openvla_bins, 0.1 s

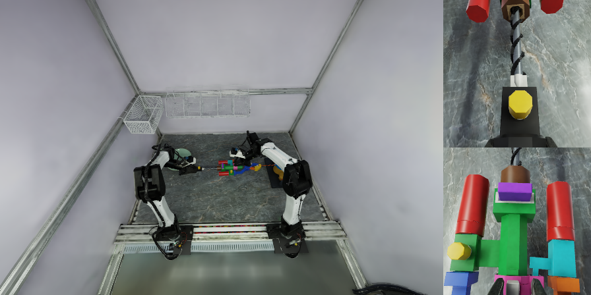R 89 101 872, -70 50 51, -5 -74 67, 21. L -174 140 886, 82 32 47, 4 80 -60, 31. Camera 889, -1 -62 -78

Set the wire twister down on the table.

127 128 128 129 128 128 0 128 128 128 128 128 128 0
